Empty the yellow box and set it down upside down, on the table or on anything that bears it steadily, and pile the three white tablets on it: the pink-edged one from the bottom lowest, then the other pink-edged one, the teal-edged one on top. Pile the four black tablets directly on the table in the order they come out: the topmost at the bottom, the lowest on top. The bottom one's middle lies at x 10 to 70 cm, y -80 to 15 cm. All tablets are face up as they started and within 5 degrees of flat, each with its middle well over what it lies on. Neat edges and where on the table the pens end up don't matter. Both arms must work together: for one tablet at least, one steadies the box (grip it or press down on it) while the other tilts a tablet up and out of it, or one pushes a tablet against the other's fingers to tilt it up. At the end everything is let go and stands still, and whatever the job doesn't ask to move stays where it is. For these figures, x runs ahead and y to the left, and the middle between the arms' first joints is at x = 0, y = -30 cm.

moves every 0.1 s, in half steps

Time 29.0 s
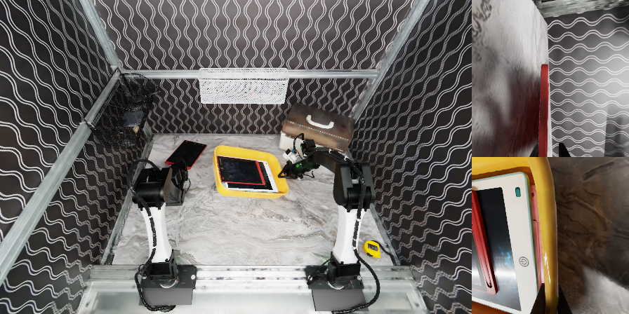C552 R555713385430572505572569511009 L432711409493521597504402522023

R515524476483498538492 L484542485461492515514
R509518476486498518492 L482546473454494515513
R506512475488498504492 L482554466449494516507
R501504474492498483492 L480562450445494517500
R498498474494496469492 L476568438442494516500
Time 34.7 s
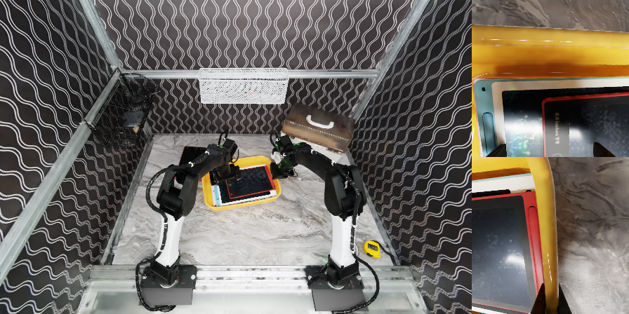C552 R547711381477597511596521515008 L491714377511599510597487520092

R506514498501506494493 L541508511
R503514498501506494493 L548508514501500494500
R500514497500506497493 L548508511500500493500
R500514497500506497493 L536508505498500494500
R500514497 L532508503497500492500
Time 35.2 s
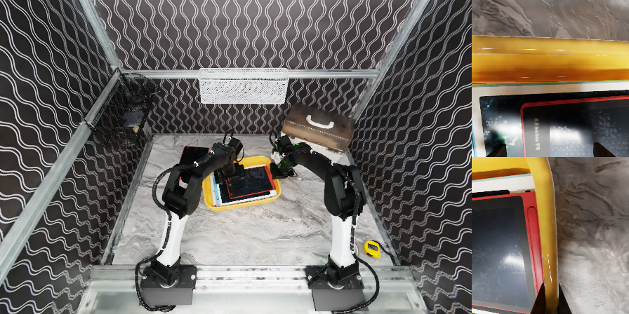C552 R547711381479597512597519515008 L496714379511599511597487520093

R500514497 L531508501497500492500
R500514497 L534506502497500492500
R500514497 L538506501497500492500
R500514497 L538506501497500492500
R500514497 L533506500497500492500
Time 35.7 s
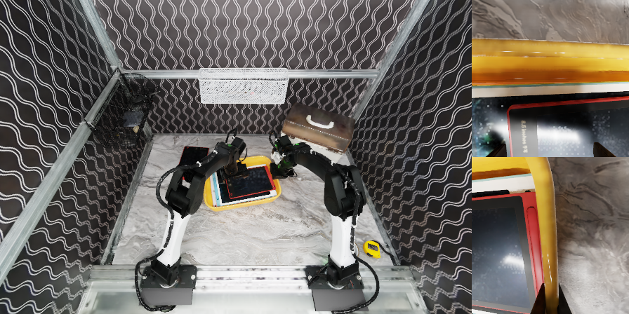C552 R547711381479597512597519516008 L499713380511599512597487520093

R500514497 L524506499497500492500
R500514497 L520508497495500494500
R500514497 L519506498495502494500
R500514497 L519506498498502494500
R500514497 L519506498498502494500
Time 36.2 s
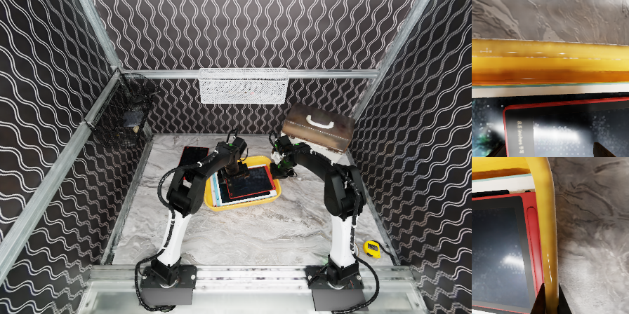C552 R547711381479597512597519516008 L500714380511599511597487520093

R500514497 L518506497498502494500
R500514497 L516506495498502494500
R500514497 L515506496498500494500
R500514497 L513506498
R500514497 L512506496
R500514497 L512506496
R500514497 L512506496
R500514497 L510506497
R500514497 L510506497
R500514497 L510506497
R500514497 L510506497
R500514497 L510506497
R500514497 L510506497
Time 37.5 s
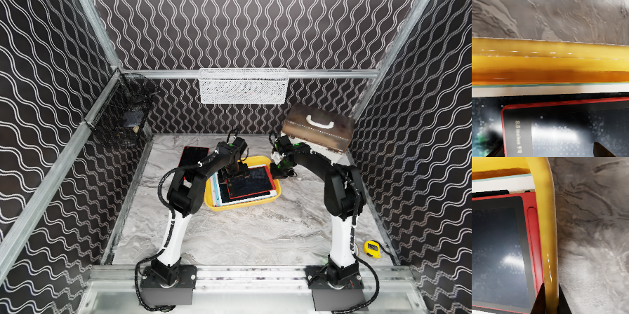C552 R547711381479597512597519516008 L500713380512599511597486521093

R500514497 L523482500509512486490
R500514497 L534458502522524476490
R499514498 L528444501537524472480
R496514498 L524430505549520468486
R496514498 L519426506547512469487
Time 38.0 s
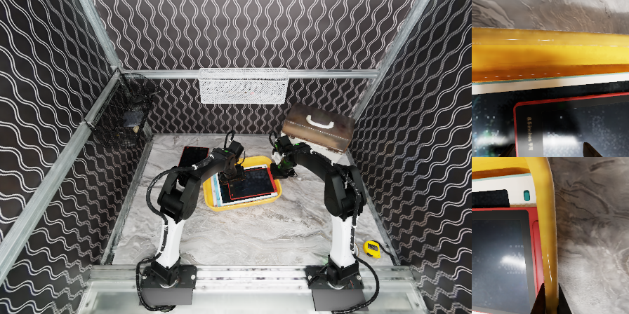C552 R548711381481597512597517515008 L499713378519596521597478513070

R494514499498504504493 L520420510544504472494
R493514500499504506493 L520416517542500473491
R492514499499504506493 L522410519541498471494
R490514500499504506493 L521402524538492464494
R490514500499504506493 L521392531535488456500
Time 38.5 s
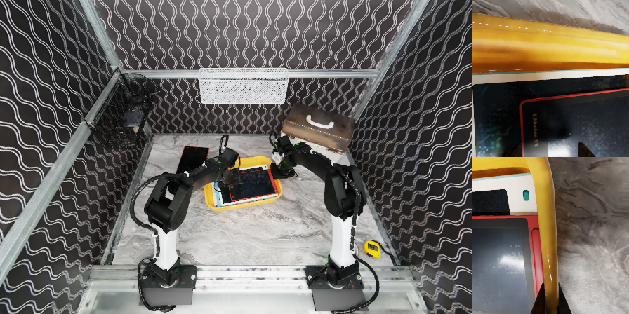C552 R549711380482598512598516515008 L498712376527591532594467513059

R490514500499504506493 L523384537533486447495
R490514500499504506493 L525378543534486442500
R490514500499504506493 L525376539536488438492
R490514500499504506493 L526370538539490433494
R488514501500504507493 L525364536541492429491
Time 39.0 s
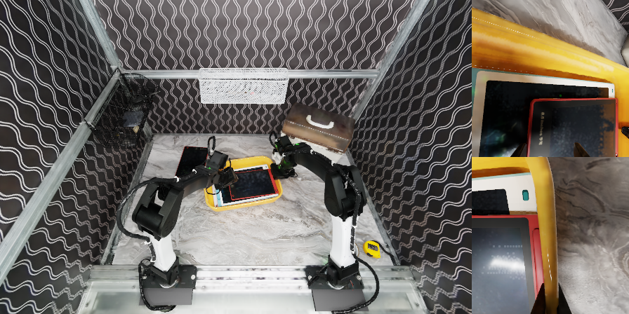C552 R549711380483598512598515515008 L497708376544580541580445522050

R487514502499504508493 L527358535543494427494
R486514501499504508493 L525364533544498432492
R484514502500504510493 L527368532544502436494
R484514502500504510493 L524368532545504441492
R481514502500504510493 L524364532548504441494
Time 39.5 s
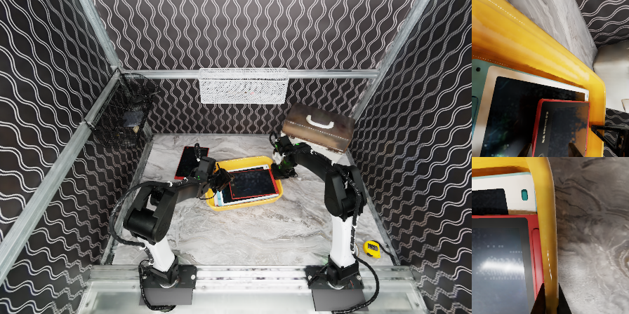C552 R550711380485598512598513514008 L496706377561563549559423525038

R481514502498504511493 L531368531548504444492
R480514503500502513493 L536374531548504444495
R475514504501502514493 L536392528543506457481
R472514503499500516493 L525422523535504473483
R472514503499500516493 L496466521521494491475
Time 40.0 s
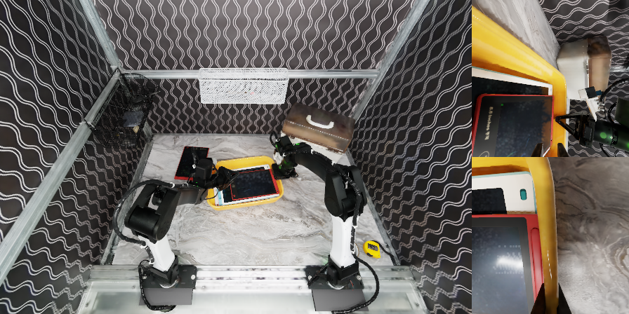C552 R551711380486598512598512513008 L504697377577538551538408511010

R472514503499500516493 L482488519513488500483
R472514503499500516493 L477488523512486503500
R472514503499500516493 L475480524512486503500
R472514503499500516493 L475476524512486503500
R472514503499500516493 L475476524512486503500
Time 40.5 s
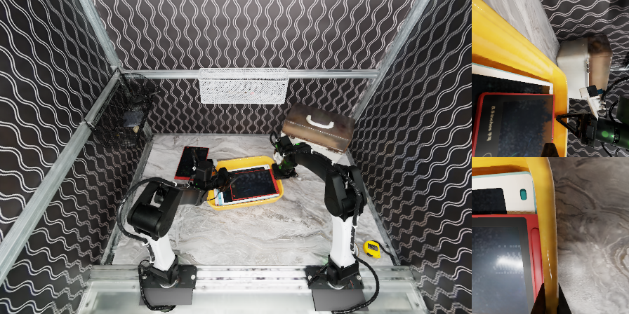C552 R551711380486598512598512513008 L504698377578537551537408511000

R472514503499500516493 L475476524511486504500
R472514503499500516493 L475478524511486504500
R472514503499500516493 L477478523511486504500
R472514503499500516493 L482478519511488504500
R472514503499500516493 L484478515510492503500
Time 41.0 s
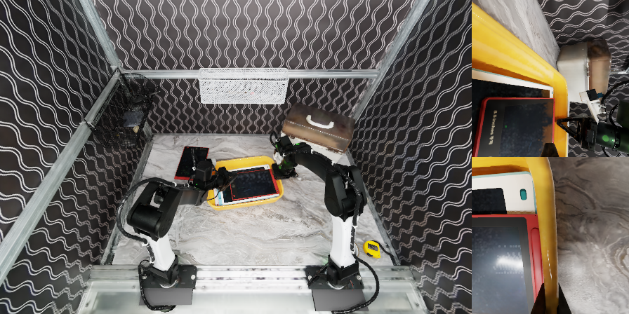C552 R551711380486598512598512513008 L503698378576537554537408511000

R472514503499500516493 L488480511510494503500
R472514503499500516493 L494490505
R472514503499500516493
R472514503499500516493
R472514503499500516493
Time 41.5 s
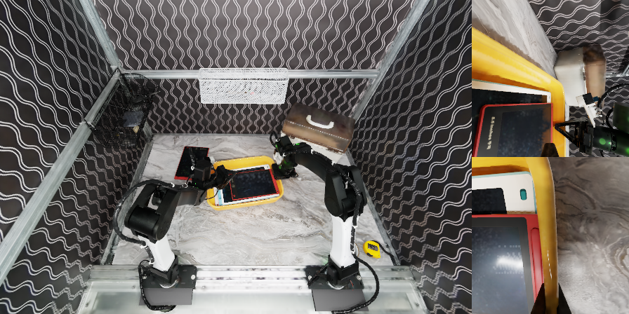C552 R551711380486598512598512513008 L501696379574536557538408508000

R472514503499500516493
R472514503499500516493
R472514503499500516493 L499478496492504516514
R472514503499500516493 L495456494485506534514
R472514503499500516493 L490458493478508554531
R472514503499500516493 L484476489472510569521
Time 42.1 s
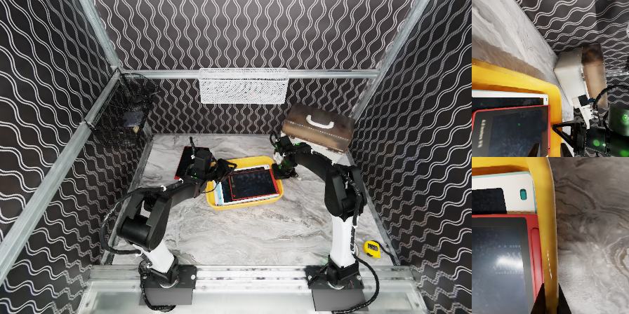C552 R551711380486598512598512513008 L501685382569545556550414507028

R472514503501500514493 L475532471457510583531
R472514503499500516493 L468576454446510591521
R472514503499500516493 L459592449442508596530
R472514503499500516493 L453594448442508599520
R472514503499500516493 L446582445445506599530
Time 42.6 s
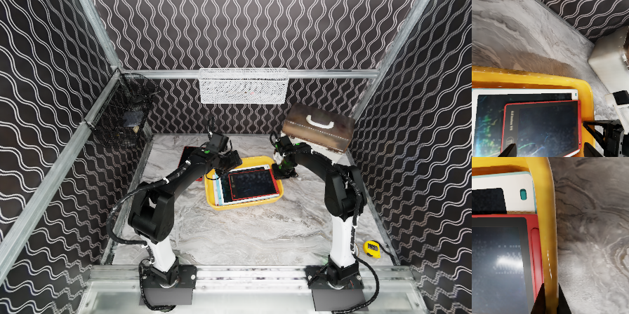C552 R551711380486598512598512513008 L500686381541581541585449516077

R472514503499500516493 L443566448449506599521
R472514503499500516493 L444554449458504574511
R472514503499500516493 L448544454469502551500
R472514503499500516493 L455538457474500532500
R472514503499500516493 L467526473483498520500
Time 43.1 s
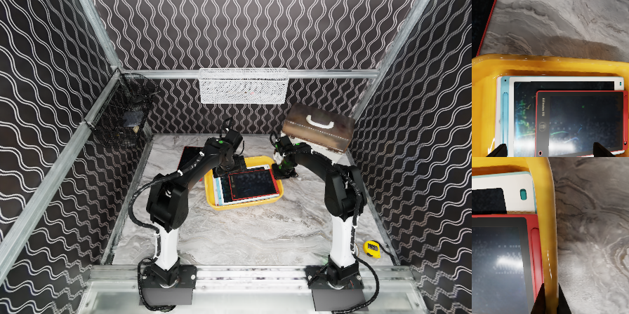C552 R551711380486598512598512513008 L496691376514595527597481517092

R472514503499500516493 L480520483486498515500
R472514503499500516493 L485518486488498511500
R472514503499500516493 L488516491492498509500
R472514503499500516493 L493514490494498505500
R472514503499500516493 L496506495
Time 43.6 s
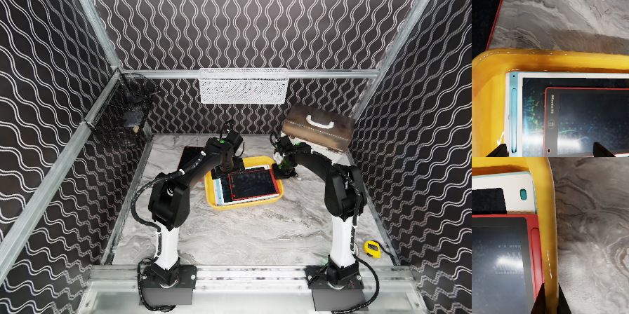C552 R551711380486598512598512513008 L494693375509597523597487519092

R472514503499500516493
R472514503499500516493
R472514503499500516493
R472514503499500516493
R487514500499500516493 L508516501492502496500
R505512496499500516493 L514532502484506492500
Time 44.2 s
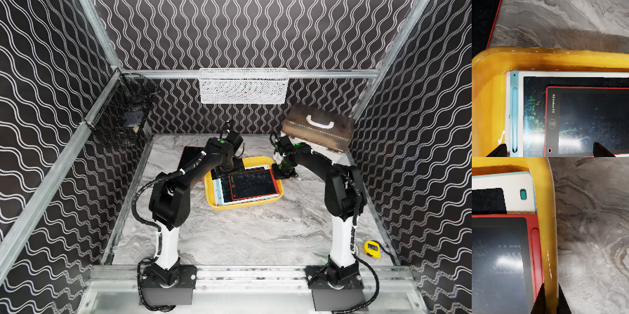C552 R551711380486598512598512513008 L494695375508597522597487519092

R502514496499500516493 L521544501479508489500
R496514495499498516493 L522548496475512487500
R491512502501498514493 L518558494482510489500
R491514502499498516493 L515568494490508490500
R490514503501498514493 L511562494496506491500
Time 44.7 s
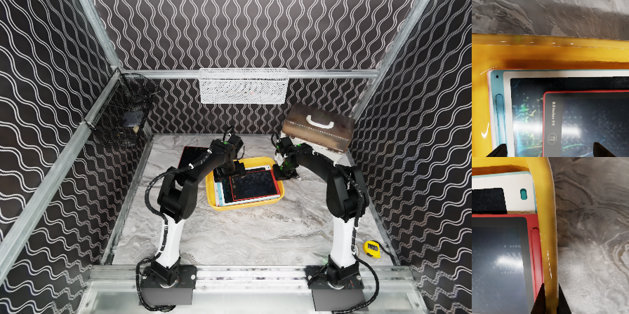C552 R552711379486598512598512513008 L496706375512599511598487517092

R490512503501498514493 L506560495497504492500
R490512503501498514493 L508554501500504493500
R490514503501498514493 L508544504501504494500
R490514503501498514493 L505538504501504494500
R490512503501498514493 L507524502501502494500
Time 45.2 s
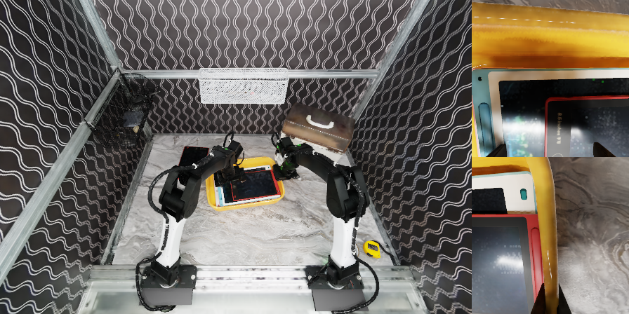C552 R552711379486598512598512513008 L496713375512599510598486517092

R490514503501498514493 L507522500
R485512504501498514493 L518516501
R482512503501498514493 L528510501
R481512502501498514493 L539510505
R478512501501498514493 L543510507
R478512501501498514493 L542510503
